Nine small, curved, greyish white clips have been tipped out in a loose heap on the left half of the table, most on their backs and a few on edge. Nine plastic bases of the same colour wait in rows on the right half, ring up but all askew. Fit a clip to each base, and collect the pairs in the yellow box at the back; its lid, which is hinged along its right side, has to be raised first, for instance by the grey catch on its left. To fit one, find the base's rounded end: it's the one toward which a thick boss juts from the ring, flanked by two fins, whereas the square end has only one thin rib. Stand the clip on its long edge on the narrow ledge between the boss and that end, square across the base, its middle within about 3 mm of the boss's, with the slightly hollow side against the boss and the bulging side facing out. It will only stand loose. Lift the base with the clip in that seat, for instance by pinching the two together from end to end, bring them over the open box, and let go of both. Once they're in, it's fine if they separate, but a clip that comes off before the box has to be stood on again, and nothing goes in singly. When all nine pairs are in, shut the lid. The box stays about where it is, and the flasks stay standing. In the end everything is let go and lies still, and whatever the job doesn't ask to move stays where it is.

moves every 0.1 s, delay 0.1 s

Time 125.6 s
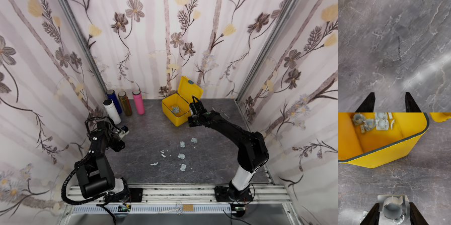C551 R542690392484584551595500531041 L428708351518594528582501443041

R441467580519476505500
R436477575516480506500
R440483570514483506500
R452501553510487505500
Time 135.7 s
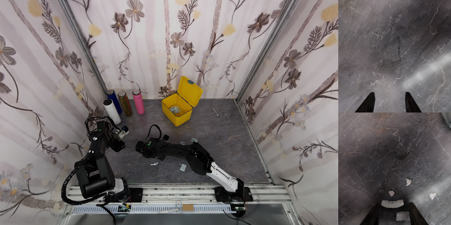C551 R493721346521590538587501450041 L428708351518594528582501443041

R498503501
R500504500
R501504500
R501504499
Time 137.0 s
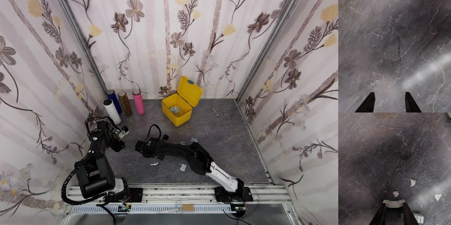C551 R492722347520590538587502450024 L428708351518594528582501443041

R502500498
R501500498
R501500498
R501490498
R501479499499500500500
R512469502499492500500
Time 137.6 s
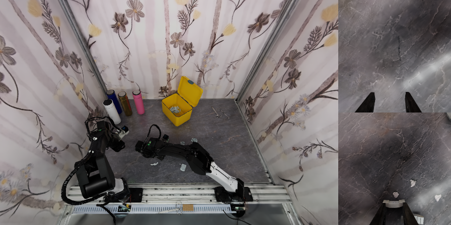C551 R492722347520590539587502450024 L428708351518594528582501443041

R522461505499484500500
R540458512500471502500 L513501498497500502500
R545456520501460507500 L527502496494501504500
R547459526502451509500 L553504492487501509500
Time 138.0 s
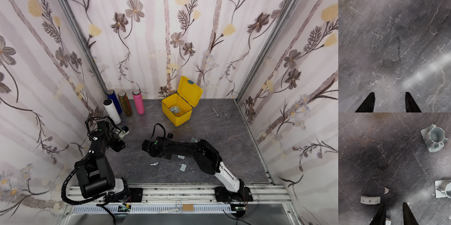C551 R506717346521591537593493464024 L429708351518595527582501443041

R539463531504446511500 L569506486482498512500
R533469532505442511500 L578508482478495516500
R532474530506440509500 L576508482477490519500
R533482530506438508500 L574510482476487521500
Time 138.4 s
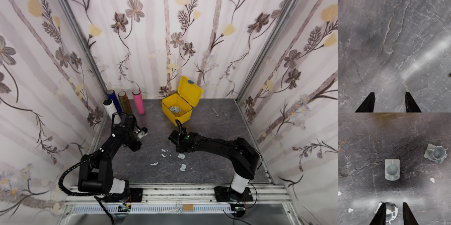C551 R531710351501593536600496507024 L456708349510599510574499433041

R535488529507437508500 L573510480475486523500
R537494527507436508500 L566508479477486522500
R538495524508434508500 L560507478478488521500
R530494522509438508500 L539510478481489518500
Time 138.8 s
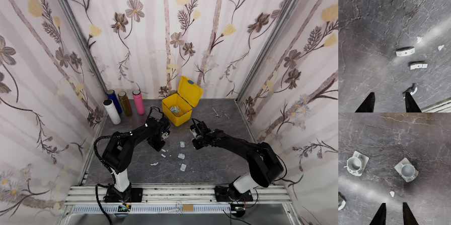C551 R552713358482595527585501553024 L486711346494599488576497435041

R525493519509441508500 L524513479484491516500
R510500513508453507500 L504517482488492513500
R497503512507463506500 L495520486492494510500
R484503512507475506500 L491515490494496507500
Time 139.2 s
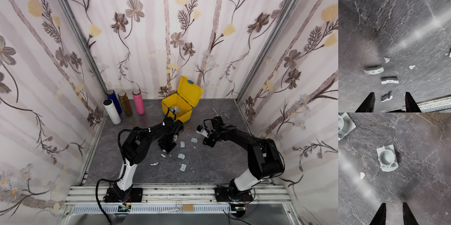C551 R565716362468593516554504584024 L497716343485596476580498439041

R477503514507484505500 L491510492496497506500
R477498517507491505500 L492509492496498505500
R476494519508494506500 L492509492496499505500
R478492520507496506500 L492509492496499505500
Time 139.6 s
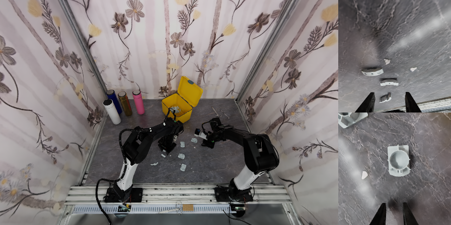C551 R562721362466593511541504591024 L497716342484596475581499441041

R478492520506497505500 L492509493496499505500
R478492520505498505500 L493507494496499504500
R478490520506499505500 L495505495497500503500
R482489519506500505500 L496501497
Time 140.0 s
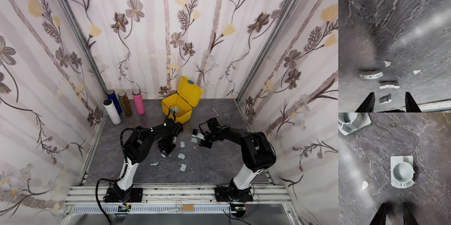C551 R559723363465593511538504592024 L496719341482594473581499442041

R486488518505500505500 L498499497
R488488517505500505500 L498499498
R489488516505500505500 L498499499
R489488516505500505500
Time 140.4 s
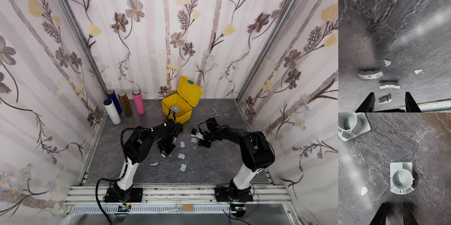C551 R557723364464593512538503593024 L495719341481594472581499442041

R489488515504500504500
R490489513504500504500
R492493508502499503500
R496498502
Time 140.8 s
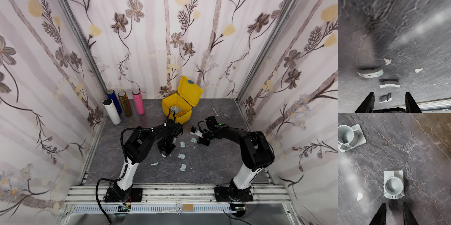C551 R556720367462591515538500592024 L495719340480594471581499442041

hold
hold
hold
hold
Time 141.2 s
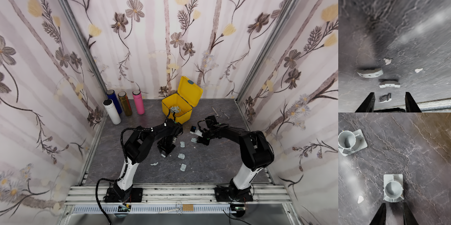C551 R555720368461591515538501593024 L495719340480594471581499442041

L500505501
L499509501501499500500
L499513501
L501515503
L503512505
L504508505
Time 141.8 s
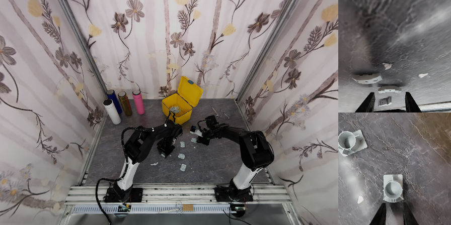C551 R555720368461591515538501593024 L494722339479593470581500442041

L504504504
L503503504
L503502504
L502502504
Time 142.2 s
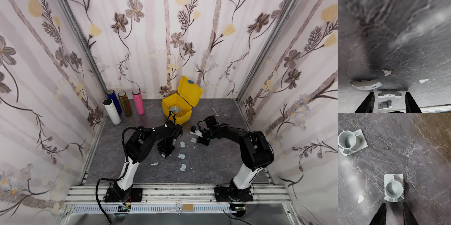C551 R555720368461591515538501593024 L495722340479593470581500442041

L502502503
L501501502
hold
hold
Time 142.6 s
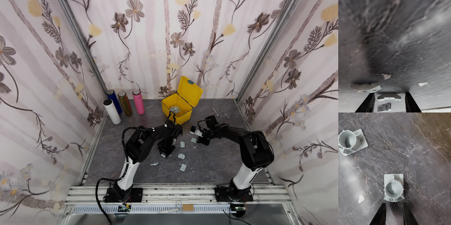C551 R555720368461591514538501593024 L495723340480594471581499442041

hold
hold
L500500500500500500482
L500500500500500500482
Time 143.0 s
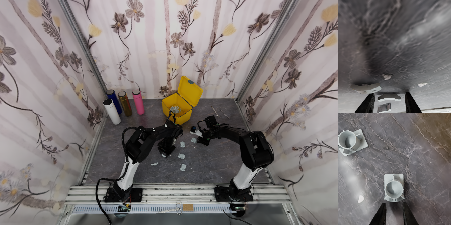C551 R555720368461591514538501593024 L495723341481594472582499442037

L500500500500500500490
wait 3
L500500500500500500506
hold
L500490500
L500481499
L500473502503504496500
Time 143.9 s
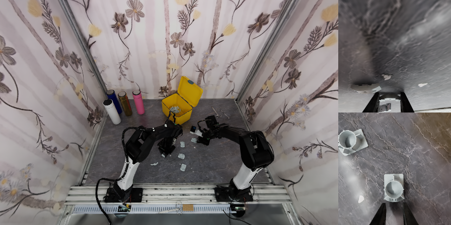C551 R555720368461591514538501593024 L495723340480594472582500442028

L501465506507508491500
L502465513515517481500
L501470518521524474500
L502479524525529469500
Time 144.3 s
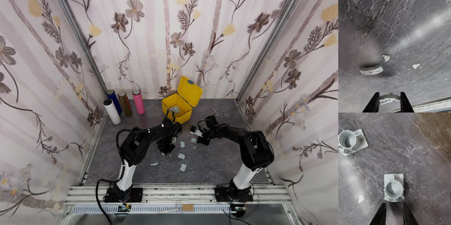C551 R555720368461591514537501593024 L494716341487597479577497436028

L508484532529532466500
L514485536530535463500
L518484537531536461500
L521485539527537456500
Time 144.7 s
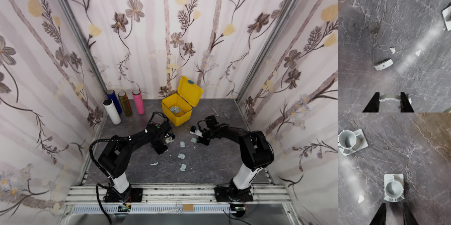C551 R555720368461591514537501593024 L490714344512599500556494417028

L523487539523537453500
L524488538519538451500
L525488534518540449500
L524490527516540450500
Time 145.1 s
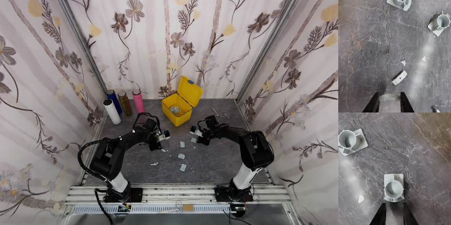C551 R555720368461591515538501593024 L490716354549587505529489405028

L522488523516539450500
L521487521517532456500
L518492516516525463500
L514496506512516474500
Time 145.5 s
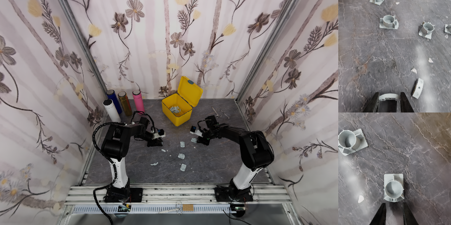C551 R555720368461591515538501593024 L492721361578562491496491401028

L511497503509510482500
L507498503507505489500
L505502505505503493500
L503501505504502495500
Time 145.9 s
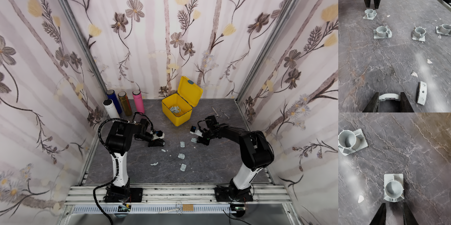C551 R555720368461591515538501593024 L495722361585551486485497401028

L502501504504501496500
L501501504503501497500
L501501504503501497500
L501501503502501498500
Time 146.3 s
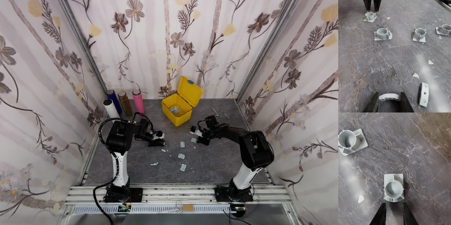C551 R555720368461591515538501593024 L495722361586549486484499401028

L501501503502501498500
L501501503
L500501504
L500501503
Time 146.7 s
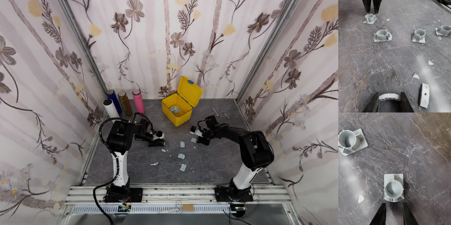C551 R555720368461591515538501593024 L496722361587547485483500401028

L499501503
L499501502
L499501502
L499501502
L499501502
hold
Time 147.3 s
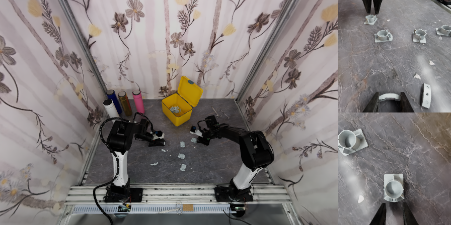C551 R555720368461591515538501593024 L496722362587547486483501401028

hold
hold
hold
R500500500500501500526 L499501500500500500514
R500499500501500500526 L499501500500500500513
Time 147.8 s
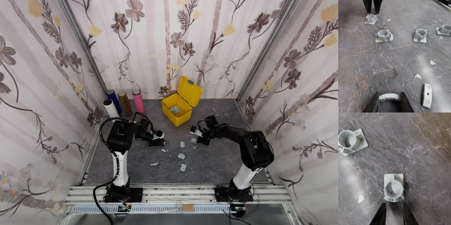C551 R555720368461591515538501593029 L496722362587548486483501401030

R500500500500500500515 L500499499500500499509
L501499498
L501499498
L501499497
L501499497
L501499498
R498488500 L497491498
R497477499 L494483498
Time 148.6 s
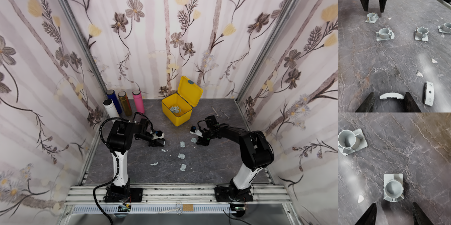C551 R555720368461591515538501593049 L495722363587548486484502401041

R471474497500497500500 L487478498498498501500
R445475494501495500500 L483472499498495502500
R422481489500493501500 L465469497497485509500
R415489488499494501500 L451469494496477514500
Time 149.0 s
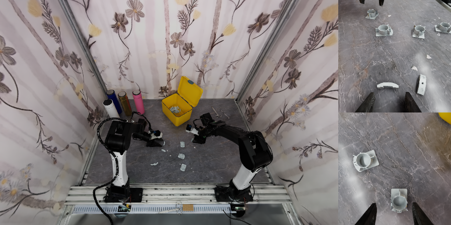C551 R543713368460590514531499595049 L491721362585551488487498401041

R418498490497496499500 L435473488491468520500
R420501491496498498500 L427479489489462523500
R427500493497498498500 L422483487487459525500
R434498494498499499500 L420486484486458526500
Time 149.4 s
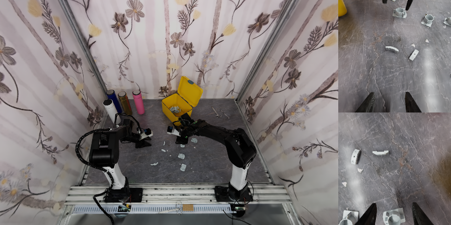C551 R513711364457590509519499598049 L470714359574567511520494402041

R454506495498500499500 L420487483485458526500
R468513496497501498500 L420489481485458526500
R487521498497502497500 L428491480485461524500
R496523500498503498500 L436491481487465521500
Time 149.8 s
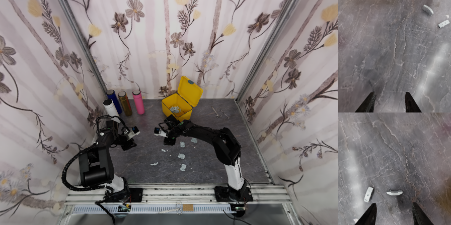C551 R496712362457590507515499599049 L444710356544585528560495420041

R501515501499503499500 L453491486491473516500
R500509502 L465489492495480512500
R501507501 L480487498499488508500
R502507500 L489485503502492505500
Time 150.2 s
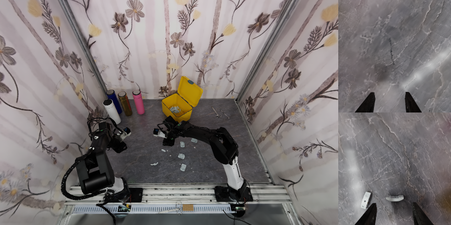C551 R495715363457590507516500599049 L430712350523594525579497439041

R502508500 L495484505503495503500
R503508500 L497484507504497502500
R502507500 L498484507505498501500
R502506499 L499485507505498501500
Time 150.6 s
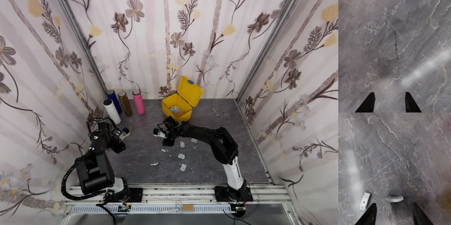C551 R495716363458590507517500599049 L428711350519595523582498442041

R501503499 L500487506505499501500
L500492504503499500500
L501497502
hold
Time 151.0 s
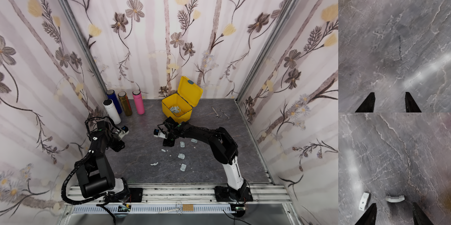C551 R496717363458591507518500598049 L427708351518595528583501444041

hold
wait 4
R500504501
R500510501
R500514502
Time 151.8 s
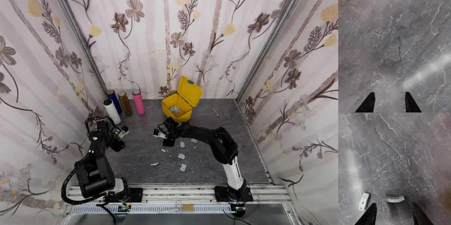C551 R496717363458590507518500598049 L427708351518594528583501444041

R501518501
R500513501
R500507501
R498501501
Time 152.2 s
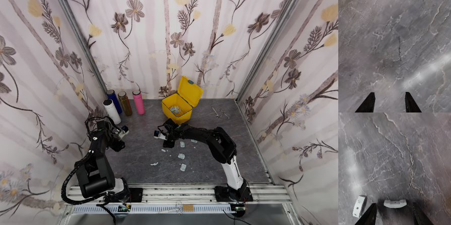C551 R496722362459591507518501598049 L427708351518594528583501444041

hold
hold
hold
R500501500499499500474
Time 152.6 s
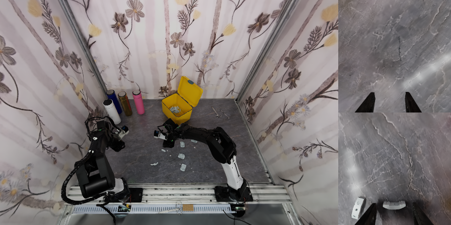C551 R496722363458591507518500598049 L427708351518594528583501444041

R500501500499499500474
R500501500499500500485
R500501500499500500495
R500501500499499500495
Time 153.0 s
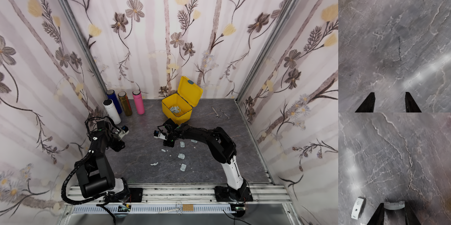C551 R496722363458591507518500598028 L427708351518594528583501444041

R500501500499500500495
R500501500499500500505
hold
R501489500
R502477499500501499500
